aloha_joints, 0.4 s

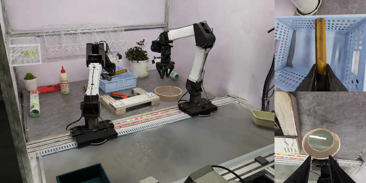R joints 19 80 64 -74 1 8, 215 -231 138, 0 0 -100, 17 -99 0, 45. L joints -26 144 137 -54 18 50, 516 5 107, 26 -48 -84, -96 -22 -18, 26. Camera -931 530 587, 83 -41 -38, -44 -90 0
[-0.446, 2.510, 2.391, -0.946, 0.318, 0.866, 0.28, 0.326, 1.397, 1.117, -1.292, 0.010, 0.146, 0.48]

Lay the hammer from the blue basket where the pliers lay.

[-0.449, 2.467, 2.411, -0.929, 0.327, 0.864, 0.00, 0.326, 1.397, 1.117, -1.292, 0.010, 0.146, 0.48]
